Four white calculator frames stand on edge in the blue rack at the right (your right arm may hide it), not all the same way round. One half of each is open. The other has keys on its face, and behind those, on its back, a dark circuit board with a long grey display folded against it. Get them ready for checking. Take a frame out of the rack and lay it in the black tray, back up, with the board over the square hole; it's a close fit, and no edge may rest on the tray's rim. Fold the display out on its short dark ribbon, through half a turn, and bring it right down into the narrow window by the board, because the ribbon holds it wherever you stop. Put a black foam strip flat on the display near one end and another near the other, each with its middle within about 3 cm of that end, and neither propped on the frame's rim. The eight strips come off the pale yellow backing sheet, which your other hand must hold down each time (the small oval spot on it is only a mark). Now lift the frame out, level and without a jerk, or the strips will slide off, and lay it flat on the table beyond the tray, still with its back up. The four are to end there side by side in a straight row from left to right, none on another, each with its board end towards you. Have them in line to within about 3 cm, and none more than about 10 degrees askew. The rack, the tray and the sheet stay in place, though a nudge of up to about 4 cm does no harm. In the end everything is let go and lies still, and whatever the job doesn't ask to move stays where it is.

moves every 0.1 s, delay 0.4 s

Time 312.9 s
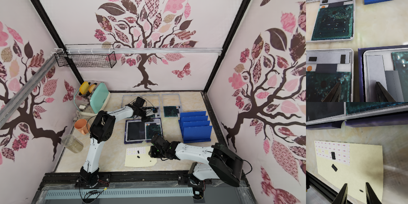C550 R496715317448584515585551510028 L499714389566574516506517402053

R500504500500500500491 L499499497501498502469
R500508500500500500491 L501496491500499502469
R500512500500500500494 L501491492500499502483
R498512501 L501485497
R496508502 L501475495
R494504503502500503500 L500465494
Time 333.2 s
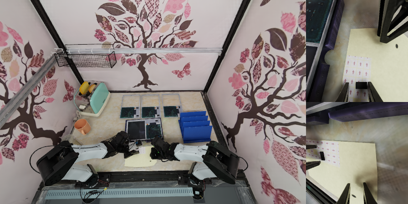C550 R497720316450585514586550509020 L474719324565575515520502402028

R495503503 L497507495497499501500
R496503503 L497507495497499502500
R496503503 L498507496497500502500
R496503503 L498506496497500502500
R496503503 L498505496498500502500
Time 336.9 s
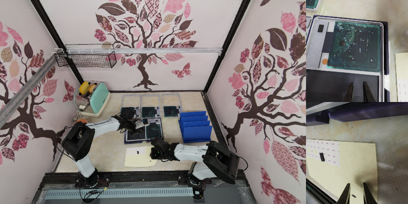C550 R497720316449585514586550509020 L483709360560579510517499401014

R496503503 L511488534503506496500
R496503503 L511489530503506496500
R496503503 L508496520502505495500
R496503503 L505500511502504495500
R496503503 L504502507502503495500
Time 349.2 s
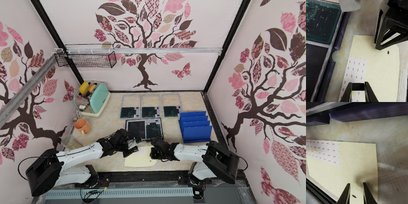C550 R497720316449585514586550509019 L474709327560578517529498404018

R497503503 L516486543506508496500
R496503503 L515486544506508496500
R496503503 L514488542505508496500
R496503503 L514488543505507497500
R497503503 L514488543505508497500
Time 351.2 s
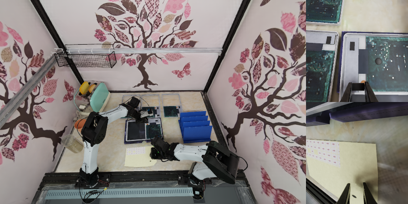C550 R497720316449585514586550509019 L489711378562578505510499400018

R497503503 L501497508504501496500
R497503503 L501498508504501497500
R497503503 L501498507503501497500
R497503503 L501498507503501497500
R497503503 L501501507503501497500
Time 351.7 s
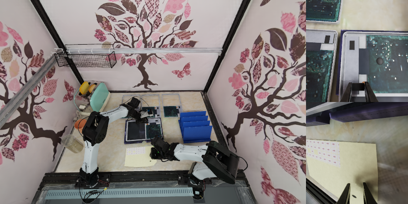C550 R497720316449585514586550509019 L489712378562578505509499400018

R497503503 L501504507503501497500
R497503503 L500505506503501497500
R497503503 L500507505502501498500
R497503503 L500507505
R497503503 L500506505
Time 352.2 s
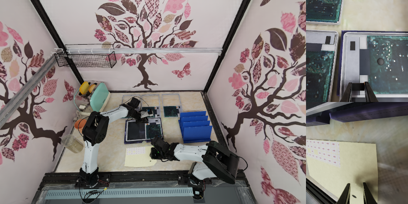C550 R497720316449585514586550509019 L489712379563578506509500400018

R497503503 L500503505
R497503503 L500501505
R497503503 L500500505
R497503503 L500500505
R497503503 L500500504
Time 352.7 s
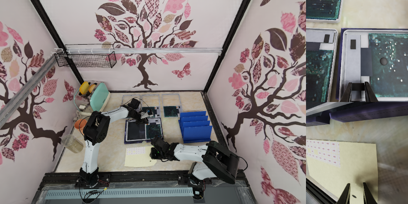C550 R497720316449585514586550509019 L489715379563578506509500400018

R497503503 L500500504
R497503503 L500500502
R497503503
R497503503
R497503503
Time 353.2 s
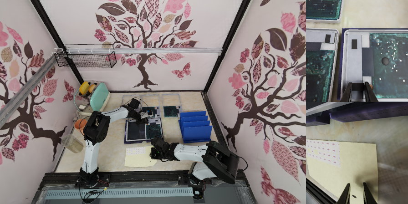C550 R497720316449585514586550510019 L489715380564577507509502400019

R497503503
R497496502 L500499500500500500514
R498488501 L501499500500500500510
R497484502 L501497501500500500506
R497480502 L501495502
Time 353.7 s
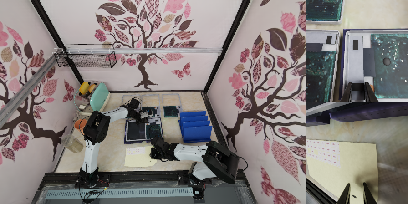C550 R497720316449585514586550510019 L489715380564576507508502400021

R495470504 L502490503
R495461504 L502485504
R495459505503499502500 L502475504
R497462504503497501500 L502466503
R498475506504491498500 L489467493500499501500
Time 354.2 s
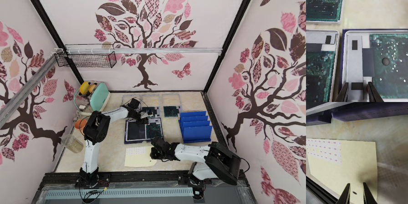C550 R497717316450585514586550509019 L489715380565576506508502400029

R497483509506486497500 L477469483500498501500
R497489509506487498500 L475471482
R495492509507485499500 L471473479
R494492509507484499500 L471477478502498500500
R491490512508483500500 L468482473
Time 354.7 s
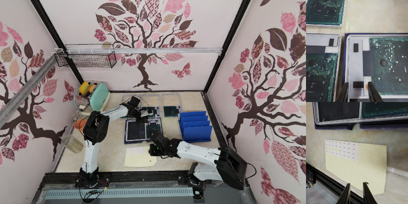C550 R495706318448584515585550517019 L487711379564577505509500400029

R490489513509483501500 L467480474502498500500
R490489513509482501500 L467479475503499500500
R490489512509482501500 L468480475503499500500
R489489513509482501500 L467481473
R490489512509481501500 L466483472501499500500
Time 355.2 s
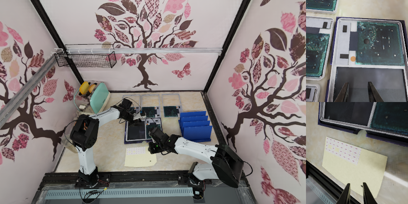C550 R494705322448585512582545535019 L474707369562578506512498401029

R490490512508482501500 L467484471
R491491512508482501500 L467485470501499500500
R491491511508481501500 L467486469500500501500
R491491511508482501500 L467487469
R491491511508481501500 L467487468500500501500
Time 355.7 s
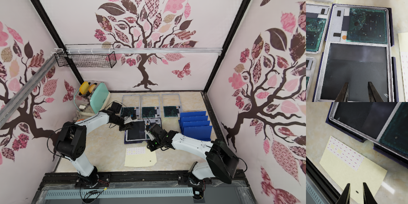C550 R492705326448585509573540555019 L460703360561578509516499401029

R491491511509481501500 L466489465
R491492510508482501500 L467489464499501501500
R492492510508482500500 L468489465498501501500
R492493510508482500500 L468490463
R492493511508482501500 L469492462497501500500
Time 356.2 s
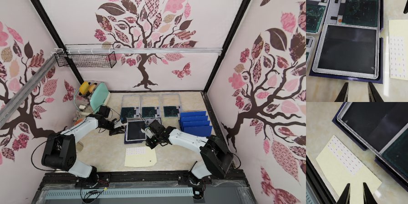C550 R490704330447585505560533573019 L445701351560579513520501402029

R492494512509480501500 L481493469497502500500
R491494513509477500500 L494494477498503500500
R490494514510475500500 L503494484498504499500
R490495513511474500500 L504495488498503499500
R492496512511474500500 L504494490
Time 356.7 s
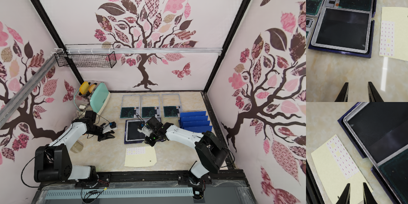C550 R488704335448585503542523588019 L430698342558580515523501403029

R492497511510473500500 L503494491
R492497512510474500500 L503495493
R492498512510474500500 L502496495
R494502507507481500500 L502497498
R496505503503487500500
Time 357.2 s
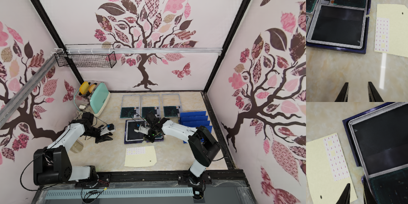C550 R484704341450587499514509599019 L431698339559580512521499402029

R498507500501493501500
R498506500500496501500 L500499502
R497506501499497502500 L499499502
R498508500499498502500 L500499502
R498510500 L500499502
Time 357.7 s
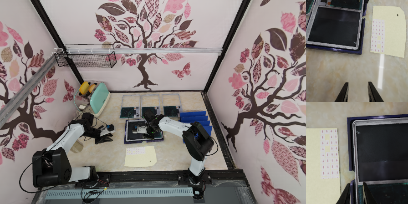C550 R483707343452588497495501600019 L431697338560580511520498402029

R499507499 L500499502
R498504500 L500499502
R498502500 L499499502
R499501499 L499499502
R499502499 L500499502
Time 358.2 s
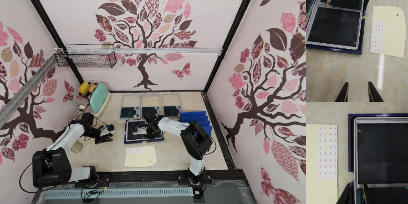C550 R483709343452588497492500600019 L431697338560580511520498402029

R499502499
R499502499
R499501498
hold
hold
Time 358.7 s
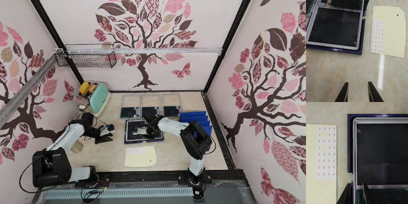C550 R483710344451587497492500600019 L431697338560580511520498402029

hold
hold
hold
R500503500
R500507500501500501500
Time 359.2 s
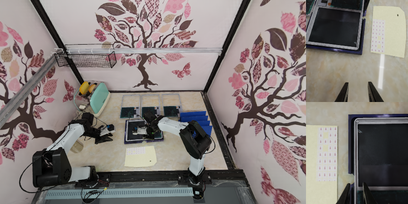C550 R482710343451587495492501600019 L431697338560580511520499402029

R500511500
R499512501
R497510502
R497509503502500502500
R497508502
R498509502
R497508503
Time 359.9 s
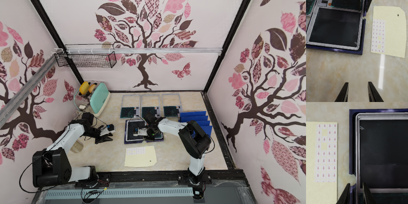C550 R483714343450587495492501600019 L431697338560580511520499402029

R498505502
R498502502
R498500501
hold
R499500501500500500482
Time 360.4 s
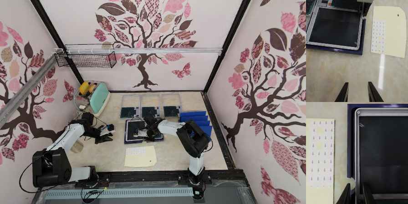C550 R483717343450586496492500600019 L431697338560580511520499402029

R499500500500500500482
R499500500500500500494
hold
R498498502
R497495503
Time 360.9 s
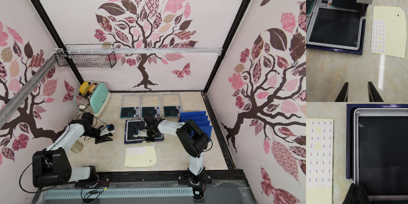C550 R482717343449586496492500600005 L431697338560580511520499402029

R497491503
R497486503
R497481503
R497475503
R497472503
R497470503503500501496
R496472504503500502496
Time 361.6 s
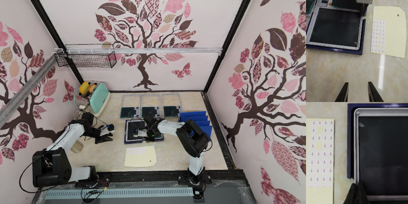C550 R483717343450586495492501600005 L431697338560580511520499402029

R496474505504500503496
R496476506505500503496
R495477505505500503496
R495477505505500503496
R495476506505500504496
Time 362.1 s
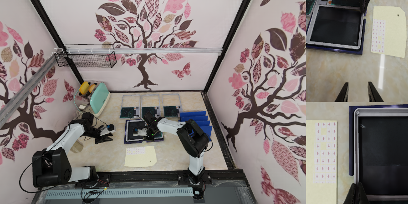C550 R483714342452587493492504600005 L431697338560580511520499402029

R495479507505500504496
R497487505504500502496
R499497502
R501503500
R502504500
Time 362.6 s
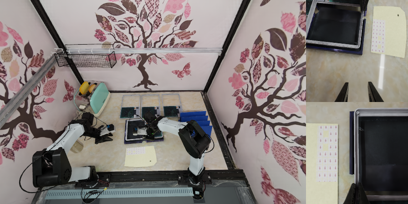C550 R482709343449586495492501600005 L431697338560580511520499402029

R501504500
R501503500
R501503500
R500503500
R500503500
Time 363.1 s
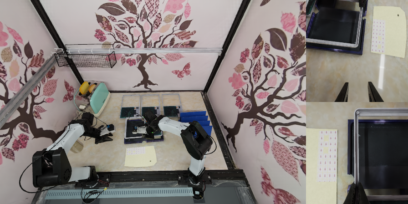C550 R482708344449586497492499600005 L431697338560580511520499402029

R500503499
R500503499
R500502499
R500502499
R500502499
R500502499
R500502499
R500502499
R500502500
R502502504499502500496
R504502509499503500496
R508501522499508500496
R512499534500512501496
R515496546500516501496
R516493550501517502496
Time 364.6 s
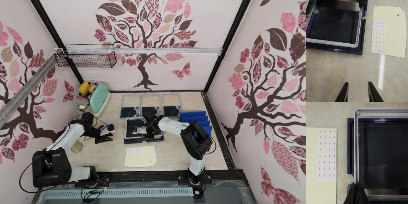C550 R482709344450586496492499600005 L431697338560580511520499402029

R513493546501516502496
R514494544501515501496
R514495545501515501496
R514494545501515501496
R516494545501516500496
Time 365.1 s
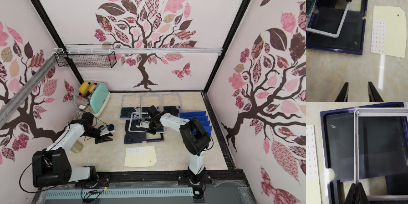C550 R488709359450586505511501599005 L431697338560580511520499402029

R517494545500516500496
R517495544500516500496
R519496544499517500496
R522497543499517500496
R521497540499516500496
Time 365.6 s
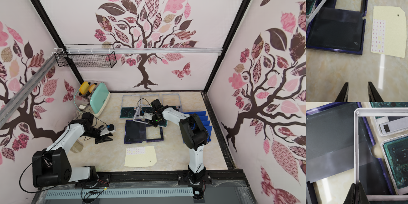C550 R493708376451586515529500596005 L431697338560580511520499402029

R524496540500517500496
R526496540499518500496
R524496537499517500496
R528496537500517500496
R531497536499518500496
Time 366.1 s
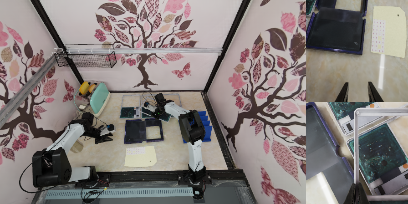C550 R499708390454586523545500589005 L431697338560580511520499402029

R529498531499516500496
R533498531500517500496
R536498530500518500496
R532498526500516500496
R536497527500518500496
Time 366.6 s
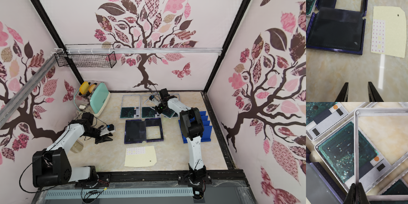C550 R508708404459586531562501578005 L431697338560580511520499402029

R539498526500519500496
R535498522500517500496
R540499521500517499496
R543499519500518499496
R540498517501516499496
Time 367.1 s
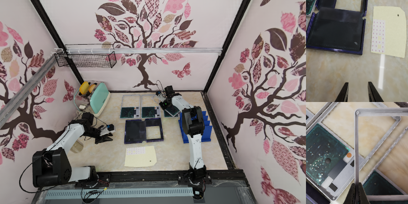C550 R520708413466586538576502564005 L431697338560580511520499402029

R543498517501517500496
R546498518501518500496
R542498517502517500496
R545498518502518499496
R546498518502518499496
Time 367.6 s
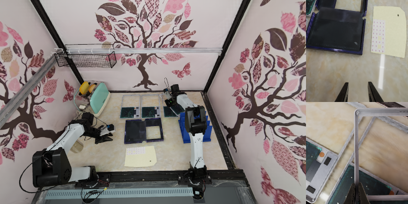C550 R534709418474587543588502548005 L431697338560580511520499402029

R542497519503517499496
R545497519503518499496
R547497519503518499496
R544496519503517499496
R543501517502516499496
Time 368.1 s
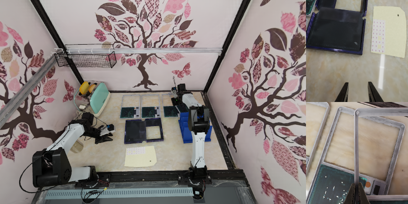C550 R549710423483587546595503530005 L431697338560580511520499402029

R539505514502515499496
R530506510501512499496
R521511508501508499496
R513510508502506499496
R510510508503504499496
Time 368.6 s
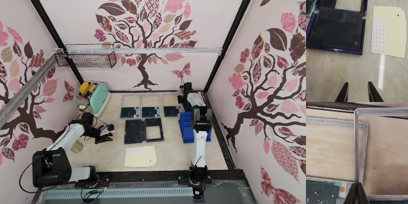C550 R563711428492586550599503512005 L431697338560580511520499402029

R509509508503503498496
R509508506503503498496
R509511504502503498496
R509513502501503499496
R508512502
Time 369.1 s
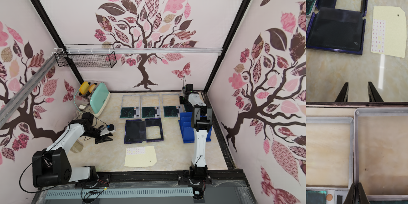C550 R566716429494587549600503506005 L431697338560580511520499402029

R508511502
R508510502
R508509502
R508509502
R508508501
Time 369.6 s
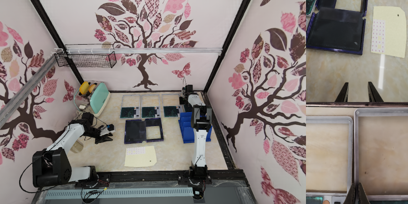C550 R566719430494586550600503506005 L431697338560580511520499402029

R508506501
R508505501
R508504502
R508504501
R508504501
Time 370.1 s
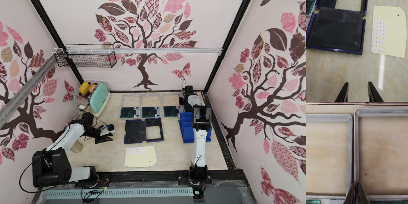C550 R566720430494586550600503506005 L431697338560580511520499402029

R507503500
R504501501
R501501500
hold
hold
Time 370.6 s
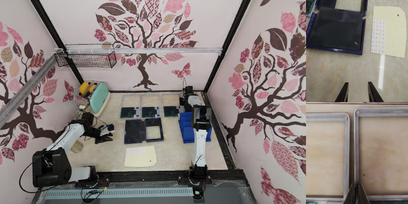C550 R568721430496586551600502504005 L431697338560580511520499402029

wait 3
R499501500
R499502500
R499502500
R499503500
R499503500
R499503500
R499503500
R499503500
R498503499
R498503499
R498502499
R499502499
R499502499
R499502499
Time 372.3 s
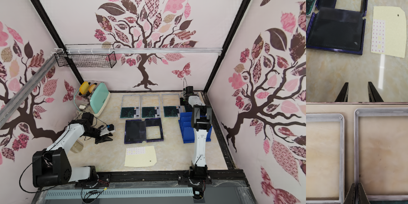C550 R569721430498586551600501503005 L431697338560580511520499402029

R498502499
R498502499
R498502499
R499502499
R499502499
R499502499
R499502499
R499502499
R499501499
R499501499
R499502499
R498502499
R499501499
hold
R501499500500500500516
R501497501500499500516
R503494502500500500513
R506491503
R507486504
R507482504
R507470503500501497500
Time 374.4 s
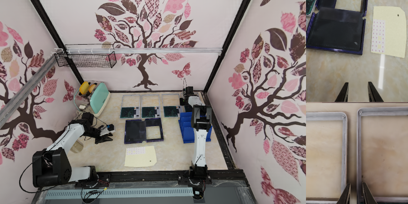C550 R568722430495586551600503505019 L431697338560580511520499402029

R508458503501501497500
R507448500502501497500
R506441496502502497500
R504432479501502496500
R502416467502502496500
